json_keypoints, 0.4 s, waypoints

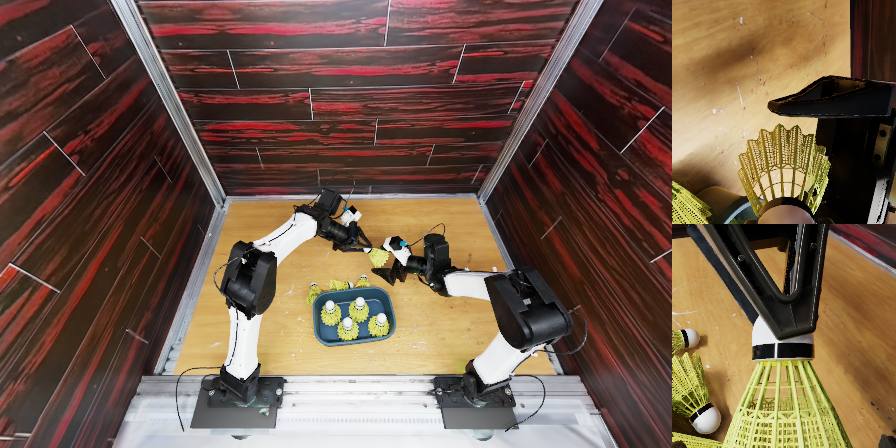R 352 -82 127, 40 85 -34, 91 -41 4, 85. L 372 -33 168, -8 -81 -59, -15 -57 81, 24. Camera -118 45 884, 63 2 -77, 0 -100 -2
{"right": {"points": [304.3, -184.1, 166.8, 304.5, -60.1, 124.3, 400.3, -103.3, 128.9]}, "left": {"points": [381.6, 64.1, 238.7, 369.0, -45.2, 186.1, 375.7, -20.3, 150.8]}}

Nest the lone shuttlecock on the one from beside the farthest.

{"right": {"points": [260.9, -223.6, 186.0, 278.2, -108.2, 131.6, 351.0, -164.5, 115.4]}, "left": {"points": [333.8, 81.2, 294.0, 325.0, -0.1, 204.2, 327.5, 31.5, 183.3]}}
